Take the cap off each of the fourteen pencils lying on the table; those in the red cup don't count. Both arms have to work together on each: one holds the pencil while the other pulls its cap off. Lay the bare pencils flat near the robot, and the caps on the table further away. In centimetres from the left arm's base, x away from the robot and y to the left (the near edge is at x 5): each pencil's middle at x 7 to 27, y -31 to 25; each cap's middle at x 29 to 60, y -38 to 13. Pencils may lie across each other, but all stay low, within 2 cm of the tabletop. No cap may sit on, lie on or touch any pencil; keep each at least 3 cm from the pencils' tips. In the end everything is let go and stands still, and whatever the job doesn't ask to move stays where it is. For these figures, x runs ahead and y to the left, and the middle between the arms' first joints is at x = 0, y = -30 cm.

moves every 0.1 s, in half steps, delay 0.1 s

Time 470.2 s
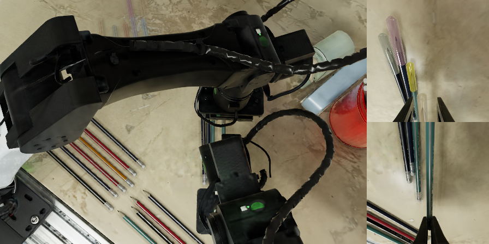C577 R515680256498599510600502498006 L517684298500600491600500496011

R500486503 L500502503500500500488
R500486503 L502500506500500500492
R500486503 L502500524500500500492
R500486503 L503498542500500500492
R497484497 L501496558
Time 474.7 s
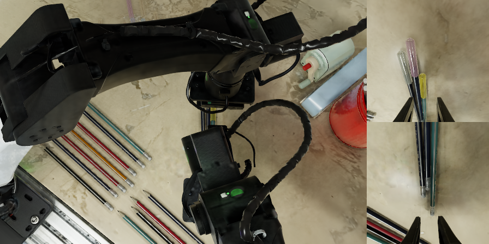C577 R510684261497599510600503498025 L513684303499600491600500495029

R503512497
R502506499
hold
hold
hold
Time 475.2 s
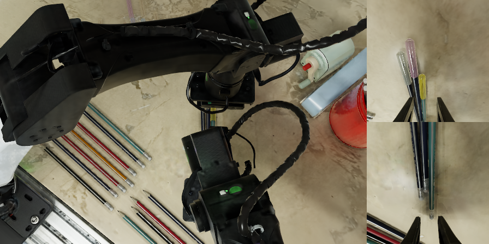C577 R510685260497600510600503497025 L514684303500600491600500495029

R502504499
R503508500
R506516501
R506522501
R504522502
R500520503
R499514506
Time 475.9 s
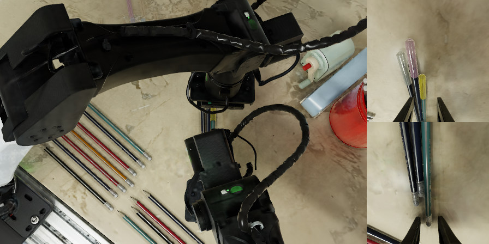C577 R511688260498600508600503496025 L514684303500600491600500495029

R499512506
R498512504503500500475
R499514506503500500475
R496492501501498502491
R496472498
